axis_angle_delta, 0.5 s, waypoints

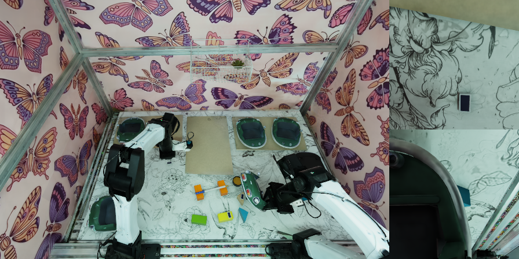R 138 -186 123, -3 45 -89, -100 -6 0, 19. L 398 193 63, 11 -2 -99, -98 -16 -10, 24. Camera -116 61 883, 63 1 -77, -1 -100 -2

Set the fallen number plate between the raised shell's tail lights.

right position: 0.0 0.0 0.0; rotation: -0.91 -0.42 -0.01 0.1; gripper: 0.0
left position: -0.6 0.9 -1.1; rotation: 0.49 0.87 0.02 3.9
